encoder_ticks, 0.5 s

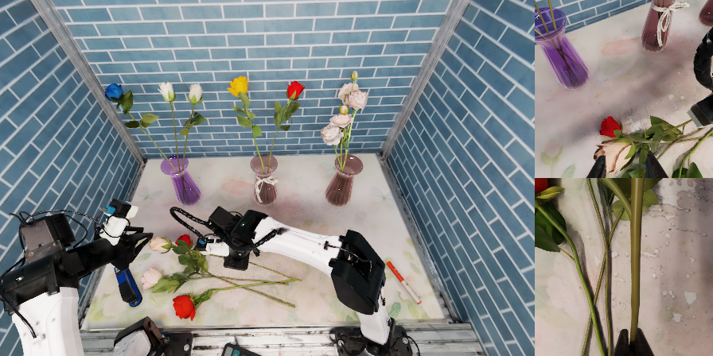R joints 59 115 95 -54 -7 -24, 215 88 112, 4 30 -95, 99 -11 1, 4. L joints 29 51 64 -69 43 45, 221 295 287, 68 -40 -61, -51 -86 0, 29. Camera -60 -25 846, 63 0 -78, -2 -100 -2
2722,3352,3131,1430,1974,1773,4,2376,2624,2775,1264,2540,2560,29

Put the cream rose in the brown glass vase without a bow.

2588,3086,2975,1551,2043,1753,0,2376,2624,2775,1264,2540,2560,28
